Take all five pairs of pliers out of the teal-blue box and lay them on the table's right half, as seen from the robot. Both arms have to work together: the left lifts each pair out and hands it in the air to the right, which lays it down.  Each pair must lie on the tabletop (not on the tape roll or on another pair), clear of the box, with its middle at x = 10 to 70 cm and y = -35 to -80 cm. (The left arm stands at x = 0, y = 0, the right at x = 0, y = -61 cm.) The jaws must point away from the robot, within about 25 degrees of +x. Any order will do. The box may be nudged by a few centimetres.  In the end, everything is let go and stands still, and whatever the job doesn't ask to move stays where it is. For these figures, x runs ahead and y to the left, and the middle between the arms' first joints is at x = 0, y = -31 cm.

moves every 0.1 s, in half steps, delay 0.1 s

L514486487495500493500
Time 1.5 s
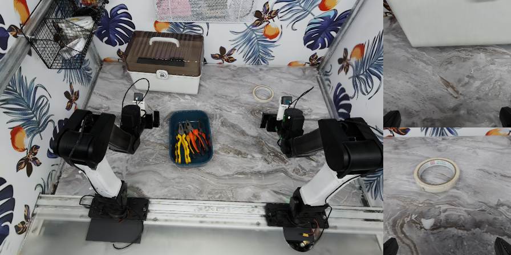C557 R585694394505546589600501493094 L448692400506543590600504492093

L526472477490498488500
L556446453479496473487
L575430435471492463487
L589442418457488453481
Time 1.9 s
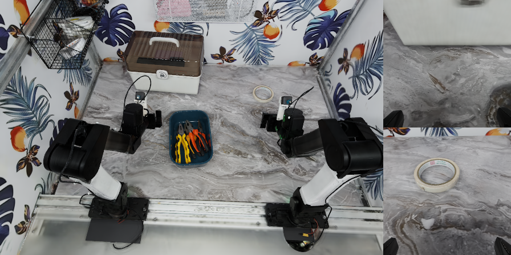C557 R585694394505546589600501493094 L457684395513546588599493489081

L588472402444484449487
L587514388431482448481
L584534383429480448488
L580540385433478447483
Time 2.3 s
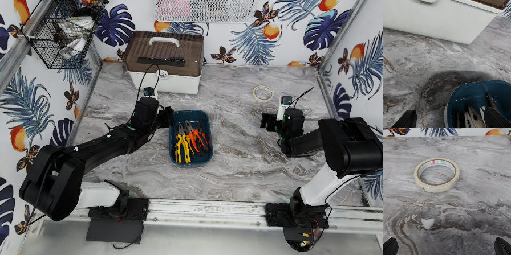C557 R585694394505546589600501493094 L475678380528561575593464494057

L580532396440476448489
L568520418451478454488
L560506438462480458494
L535498467476484472500
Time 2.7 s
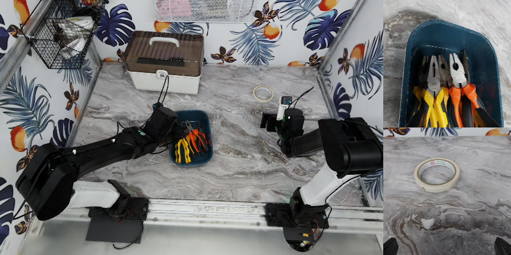C557 R585694394505546589600501493094 L487684365537572559583446513041

L519494484487488482500
L508492497492492491500
L506492499497496494500
L506492499
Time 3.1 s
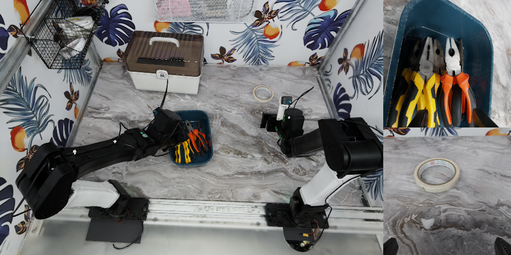C557 R585694394505546589600501493094 L489684363539572557579442520041

L506490501
L506490501
L504492501
hold
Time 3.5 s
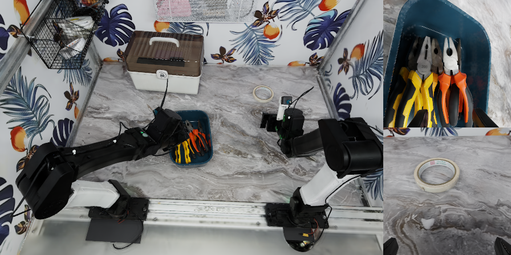C557 R585694394505546589600501493094 L490683364540572557578441520041

hold
hold
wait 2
L503500528498496502500
L506500556497490505500
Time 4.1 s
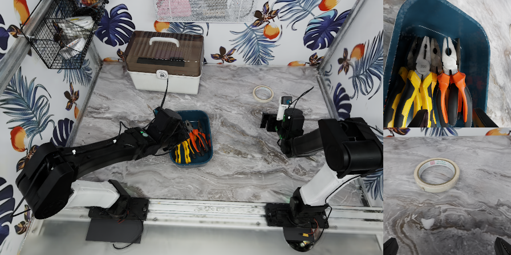C557 R585694394505546589600501493094 L490683364539572557578441521041

L516514585493486507500
L516528597492484512500
L517546572490490512500
L519552547490496512500
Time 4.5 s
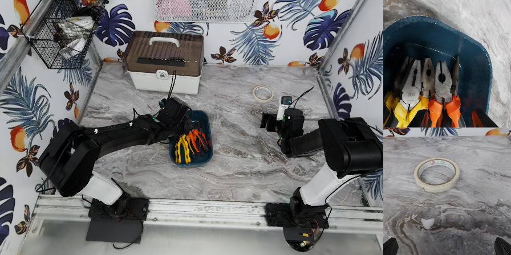C557 R585694394505546589600501493094 L494687377531578554580447529041

L515546524492500510500
L513538518494502509500
L510532510495502507500
L507532505495502507500
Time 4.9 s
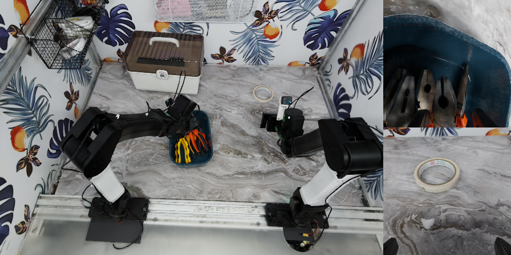C557 R585694394505546589600501493094 L496694380528582550582453532041

L500524502497502507500
L500514500
L500504502
hold
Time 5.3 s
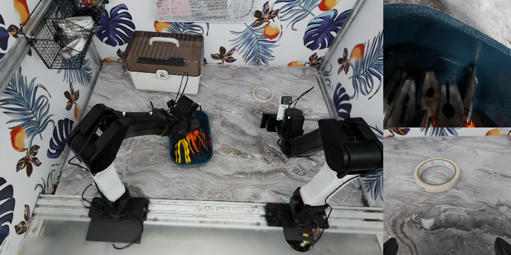C557 R585694394505546589600501493094 L496697379526583548583455533041

L501502504
L501502504
L498502502
L498504502
L498504502
L498504502
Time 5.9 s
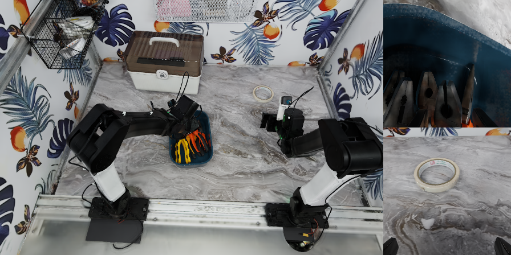C557 R585694394505546589600501493094 L497697380526583548584455532041

L498500500
L498498500
L498498500
L498498500500498500460
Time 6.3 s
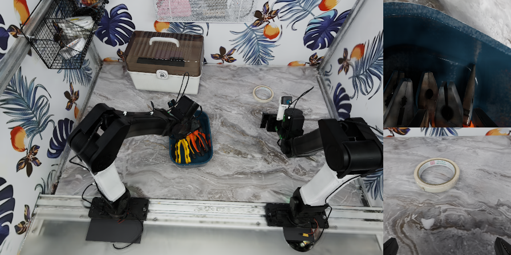C557 R585694394505546589600501493094 L497697380526583549584456532041

L498500500500498500460
L498500500500500500477
L498500500500500500477
L498498500500500500477
R486492490496496511500 L500458502509500492490
R474482478494492521500 L501418504517500485490
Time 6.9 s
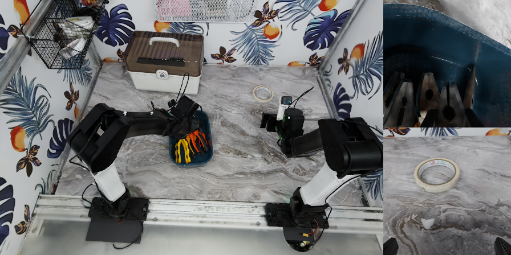C557 R585695393505547588600501493094 L497697380526583549584456532024

R450464460487484539500 L507368503526502467490
R429454446484478556500 L515332503534506451490
R415458434474472568500 L533346502528516434490
R409472425467468575500 L551376501520528423490
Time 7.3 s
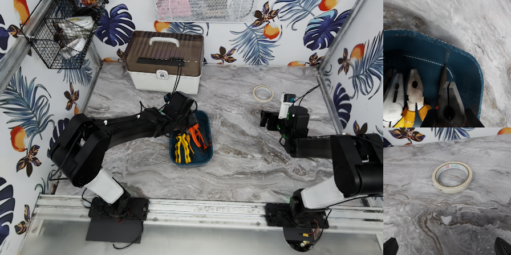C557 R578685388488547588598521502094 L497678379539571558576439523024

R406478422462466578500 L561414499512536421490
R405470424462466580500 L574424494507542415490
R407458428464466580500 L584412493510546411490
R408448432466466582500 L591398495513548406490
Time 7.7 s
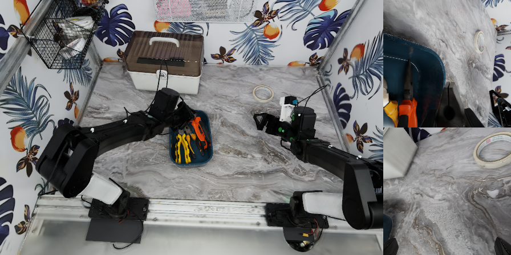C557 R565681377457550575583555510094 L502674380566555552555418517023

R408440434468466581500 L582402495515546414490
R408434432470466581500 L570404491514542422490
R408430430472466580500 L549410489515532440490
R409430425472466580500 L532418488516524456490
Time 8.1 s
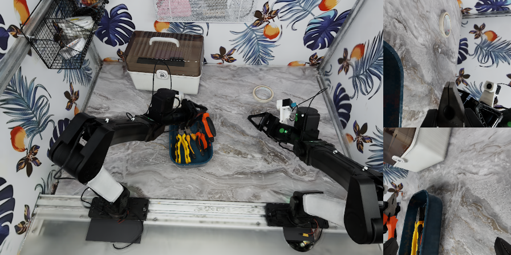C557 R553674369431538562555583509094 L512670381585532541529405512023

R407428424472464580500 L518428487517516470490
R407420428476466580500 L510444490514512479490
R419416438483470572500 L506456491511510484490
R433416447487474563500 L506460491510510486490
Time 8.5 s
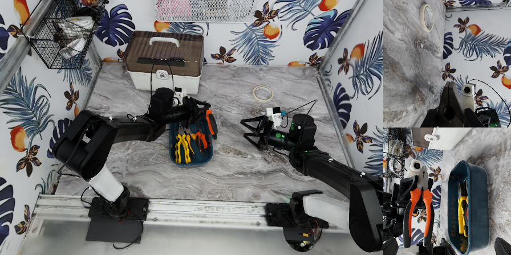C557 R539668357413518545520598499094 L513665380589524539522403509023

R460430471496484543500 L504464491510508488490
R481442485503492528500 L503470495508506490490
R493458493507496517500 L502476498507504493490
R497474492506498509500 L500482500505500495490
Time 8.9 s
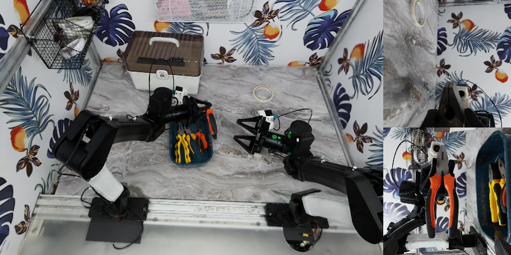C557 R535662355409504540503600497094 L514662379591519536518402506023

R497486492505496505500 L498490500
R497490492505496503500 L498494500
R497490494
R497496496
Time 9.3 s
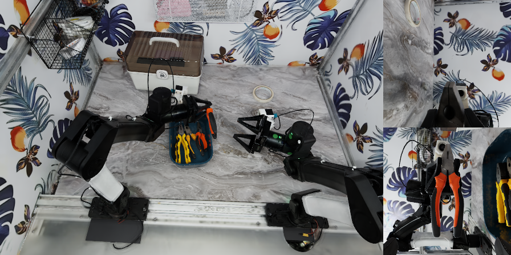C557 R534660354408501540501600498094 L514661379592517536517401504023

hold
hold
hold
hold
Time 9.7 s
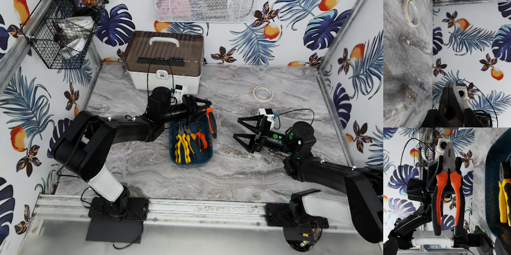C557 R534659354408501539501600499094 L514660379592517536516401504023

hold
hold
hold
hold
hold
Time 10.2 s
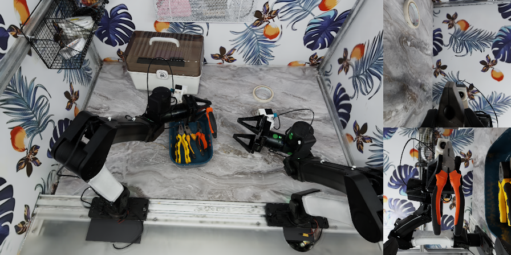C557 R534660354408501539501600499094 L514661379591517537516401504023

R474502513500500498500
R448502526499498496500
R415498544501500494490
R402484565507506495490
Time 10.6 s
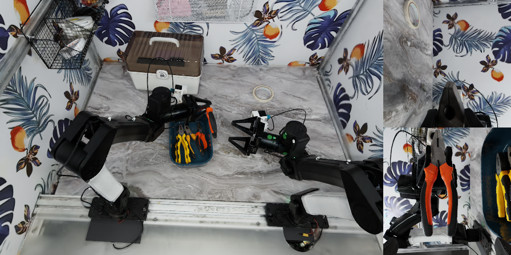C557 R526663354406505533503600494090 L514661379591517537517401504023

R416480564510510498489
R438484558510514498494
R472484544510514500487
R488480533511512502490
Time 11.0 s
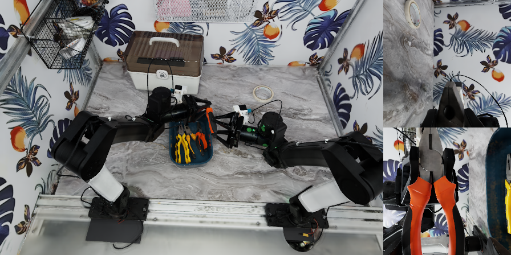C557 R513663360406507532506600495075 L514661379591518537517402505023

R501482526509510502494
R500484522506508501500
R500484520506508501500
R499486518506508501500
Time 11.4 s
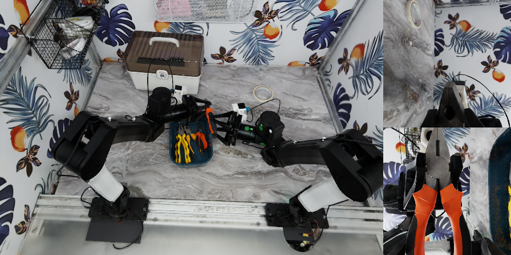C557 R513662361406506535505600496069 L514661379591518537517402505023

R501488514504506501460
R499494508502502500460
R501498504502500500460 L502496500
R501498504500500500460 L502496500
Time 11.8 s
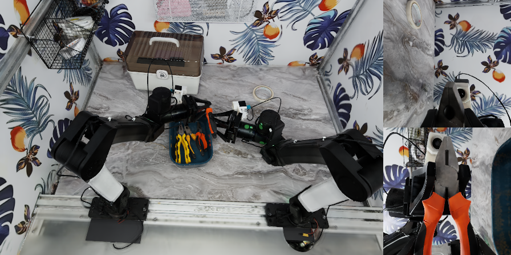C557 R513661362407505536505600498056 L514661380591518537517402505023

R500498502500500500460
L500496500502502500524
L498496498502502500524
R529500491502502498490 L484496493500502500521
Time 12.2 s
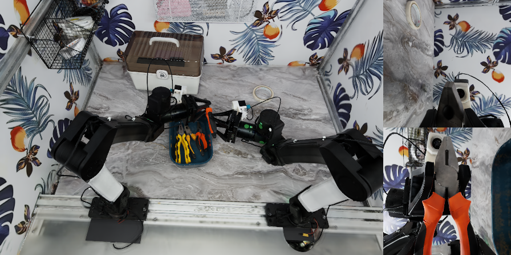C557 R513662363407507536506600496056 L514660380591516537516401504046

R556494482505502495490 L471504487
R572514481507506470490 L453510476497502517500
R574536482508508446490 L438526471496502531500
R558552485513506426490 L446556469491502550500
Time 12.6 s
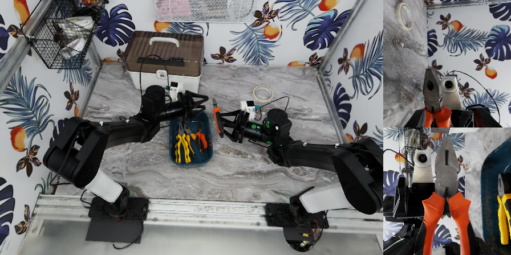C557 R523663363411516543516599498056 L508653378591513538515401498046

R547562491513508416490 L458588471484504566500
R547568499514510410490 L469604475481504575500
R551572501513512408490 L465604478482502579500
R553564502515514406490 L459604475482500581500
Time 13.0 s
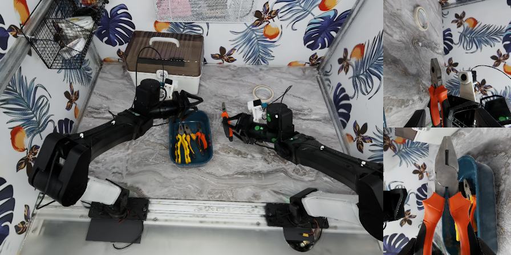C557 R529672363427549548556583500056 L504656376586534538538408497046

R558556507517514407490 L458600469485500582500
R560546515520516409490 L453598468485500584500
R563546523522518409490 L449596469485500584500
R563556523516518412490 L446596469485500586500
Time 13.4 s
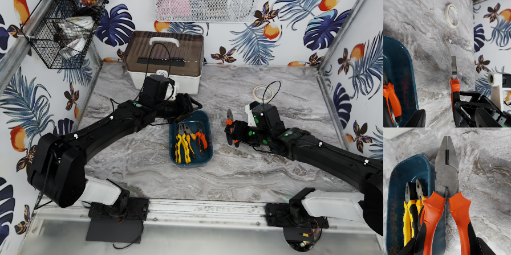C557 R536682362458573554587550501056 L502660373572558538563423497046

R561562523513518416490 L442598470483500586500
R551564523506514432490 L439600467484500588500
R540564519500510445490 L433596468484500588500
R528550517497508464490 L431590468485500586500
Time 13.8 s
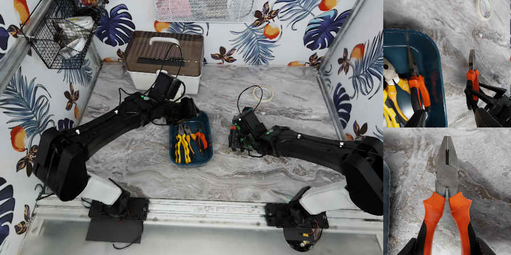C557 R542696363490584553599512498056 L499667371552577537584445497046

R515540514498506476490 L429584468487500586500
R506526513499504484490 L431574470488500577500
R504518511500504490490 L434566472489500571500
R502510510501504492490 L439554477488500555500
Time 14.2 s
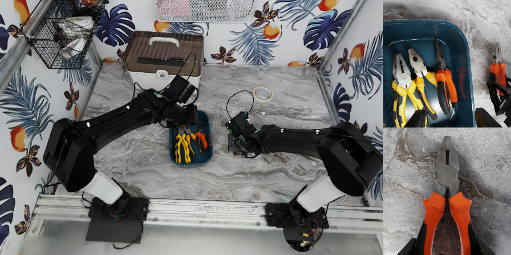C557 R544704364501588548600501497056 L496673369530588536595469497046

R502506510501504494490 L445544480488500543500
R502500510503504495490 L452538482488500535500
R503496508504504497490 L460534483489500530500
R505496503504504497490 L462534483489502528500
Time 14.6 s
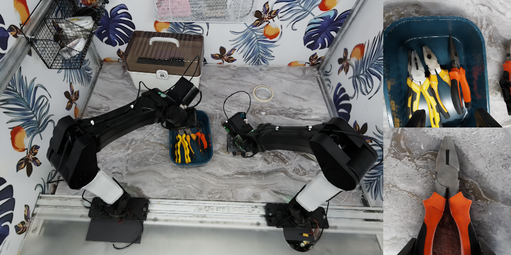C557 R544705365502588547600500497056 L493674369523590537597476498046

R505496503504504497490 L464534482489502527500
R505496503504504497490 L468530482488502525500
R505496503504504497490 L474522482489502518500
R505496503 L483512485492502512500
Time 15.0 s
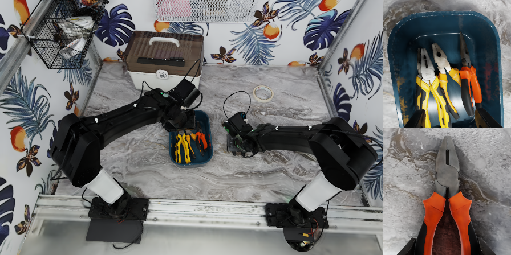C557 R544705365502588547600499497056 L490677368515593534599485498046

R503496504 L490506490495500507500
R502496502 L495502493
hold
hold
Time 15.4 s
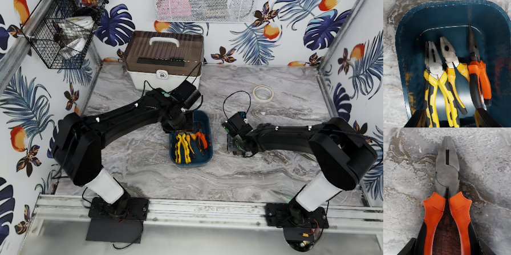C557 R544705365504587548600498496056 L489678366512594532599488498046

hold
hold
R500498500500500500517 L500514522496492501500
R500498500500500500517 L496530543492486503500
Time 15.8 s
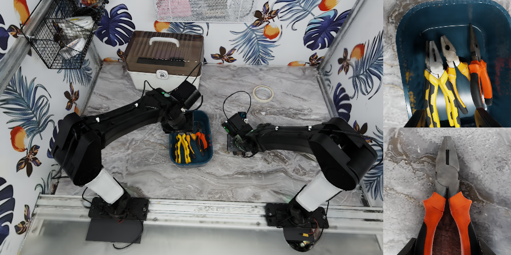C557 R545705365504588548600498495056 L489678367512594531599488498046

R500496500500500500516 L493558558486482511500
R501500494 L485580564483478515500
R500474488505498507500 L488580543483484515500
R499442484515496514500 L488574525484488513500
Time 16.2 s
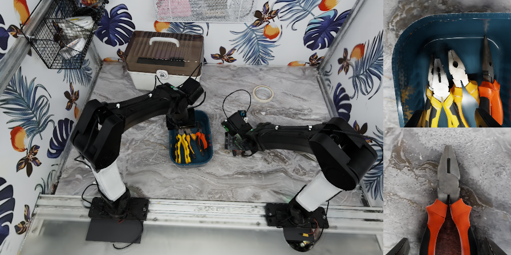C557 R544703366504586550600499495072 L488690376501597523600497507046

R500408469516496509506 L490554510488494510500
R507398452511498502506 L493542507491494508500
R514420444500502488508 L492534503491496506500
R519436448492504481505 L491532498491496506500
